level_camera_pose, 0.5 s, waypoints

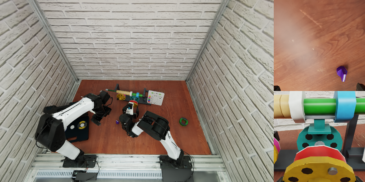R -33 776 475, 21 8 97, 98 0 -21, 76. L -236 772 366, 1 100 0, 51 -1 86, 90. Camera 881, 0 78 63, 100 0 0
R492694369521508597598500479076 L441693341501600500551499586090

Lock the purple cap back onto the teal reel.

R492694372520509598598500480069 L441693341501600500551500586090
